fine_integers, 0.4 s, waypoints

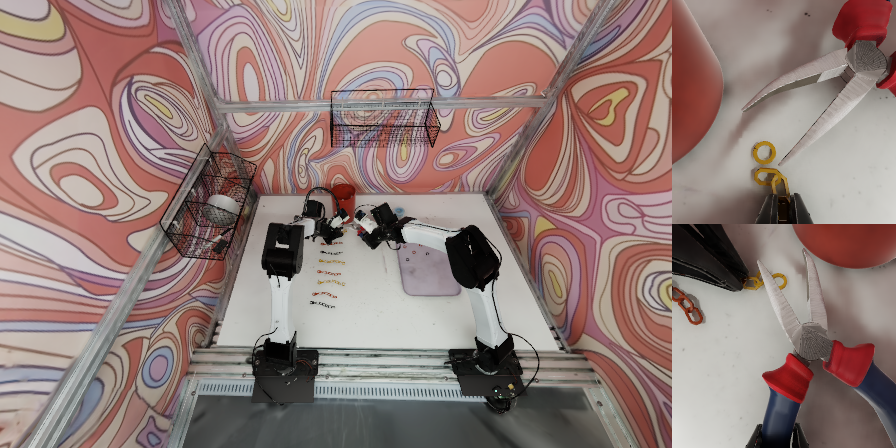R 446 28 41, 41 44 -80, 74 -67 1, 16. L 492 132 14, 33 -62 -71, -87 -49 1, 9. Camera -154 115 880, 63 3 -78, 0 -100 -4
44574,2753,4075,-25254,-11307,-8466,1588,49201,13228,1377,22359,-13099,9082,850

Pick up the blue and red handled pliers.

43269,307,8430,-24772,-11137,-9400,100,49219,13259,1362,22354,-13101,9022,500
